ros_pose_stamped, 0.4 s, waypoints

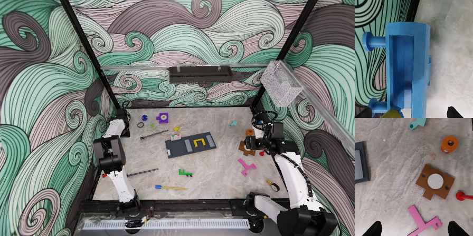R 284 -335 207, 56 1 -83, 0 -100 -1, 70. L 408 476 98, 14 53 -84, 30 -83 -47, 80. Camera -114 61 905, 64 1 -77, -1 -100 -2
right_pose: {position: {x: 0.2838, y: -0.3350, z: 0.2069}, orientation: {x: -0.955, y: 0.000, z: -0.295, w: 0.003}}
right_gripper: {position: 0.0700}
left_pose: {position: {x: 0.4083, y: 0.4764, z: 0.0976}, orientation: {x: -0.950, y: -0.128, z: -0.107, w: 0.264}}
left_gripper: {position: 0.0805}

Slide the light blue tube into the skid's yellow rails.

right_pose: {position: {x: 0.2838, y: -0.3348, z: 0.2069}, orientation: {x: -0.955, y: -0.001, z: -0.295, w: 0.004}}
right_gripper: {position: 0.0696}
left_pose: {position: {x: 0.4030, y: 0.4817, z: 0.0954}, orientation: {x: -0.949, y: -0.125, z: -0.089, w: 0.274}}
left_gripper: {position: 0.0797}
